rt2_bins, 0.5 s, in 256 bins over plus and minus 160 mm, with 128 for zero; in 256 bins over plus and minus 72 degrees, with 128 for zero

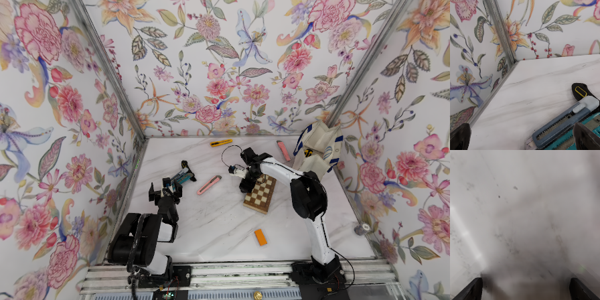R 398 -45 15, 8 22 -97, 92 -40 -2, 81. L 351 348 121, 93 35 -10, 32 -92 -24, 96. Camera -89 79 899, 63 -2 -77, -2 -100 1

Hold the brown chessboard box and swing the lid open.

0 131 128 172 135 126 119 76 134 76 143 114 154 111 79
